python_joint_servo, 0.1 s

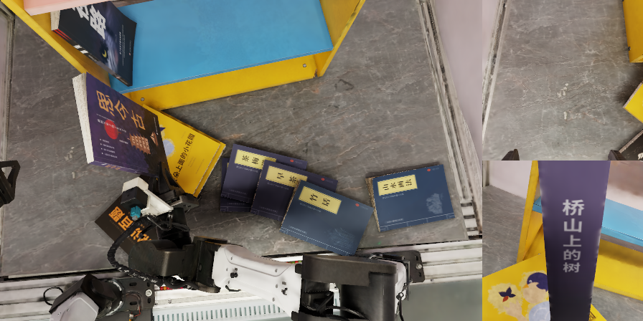R joints 78 121 70 30 65 1, 251 147 150, 97 19 -15, 23 -93 30, 12. L joints 33 64 66 -58 17 22, 261 411 234, 59 4 -81, 8 -100 1, 61. Camera 142 -7 756, 18 -1 -98, -9 -100 0
right.servo_j([1.366, 2.112, 1.226, 0.525, 1.138, 0.019])
right.gripper.move(0.012)
left.servo_j([0.570, 1.122, 1.143, -1.011, 0.294, 0.386])
left.gripper.move(0.061)

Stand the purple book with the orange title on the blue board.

right.servo_j([1.325, 2.101, 1.257, 0.671, 1.195, 0.092])
right.gripper.move(0.000)
left.servo_j([0.571, 1.138, 1.112, -1.105, 0.225, 0.427])
